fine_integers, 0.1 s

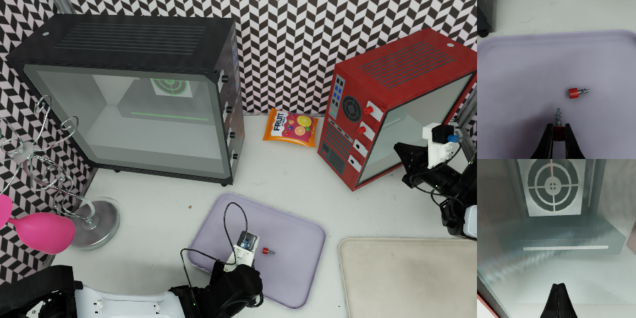R 489 -322 152, 86 51 -11, 51 -86 -2, 0. L 243 40 41, 73 -29 -62, -38 -92 -2, 13. Camera 2 -2 725, 62 9 -78, 5 -100 -8
48934,-32160,15197,-20311,-5350,-18131,0,24322,3989,4101,26487,-5427,12835,1288

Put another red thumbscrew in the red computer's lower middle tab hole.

48931,-32146,15202,-20322,-5348,-18142,0,25662,2111,7557,26103,-7046,13287,612
